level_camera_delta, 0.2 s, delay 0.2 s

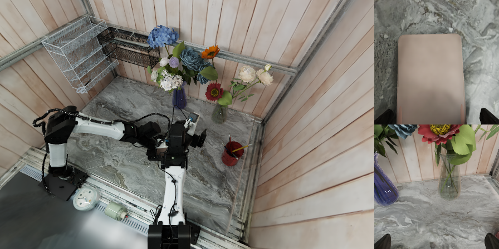R 40 618 428, 44 33 84, 88 6 -48, 94. L -122 830 403, 54 84 -5, -7 -1 -100, 88. Camera 860, 1 82 58, 100 -1 0

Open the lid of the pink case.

R500500500 L507501504501497498499
